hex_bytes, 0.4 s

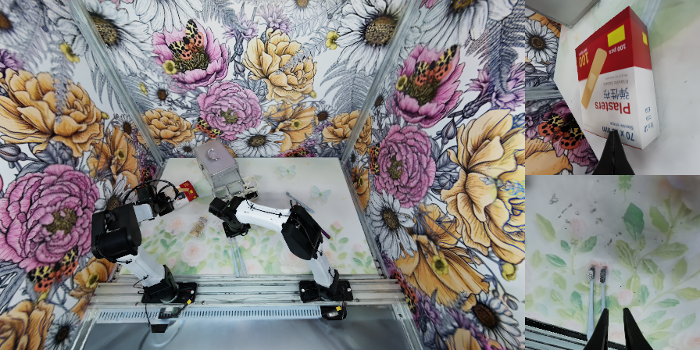R -105 817 369, -4 99 13, 92 -2 39, 18. L -466 848 549, 2 71 71, 39 64 -66, 0. Camera 902, 0 76 65, 100 0 0

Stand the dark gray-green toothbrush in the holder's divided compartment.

79E79D82280972C821CF6800800800800800800FFF
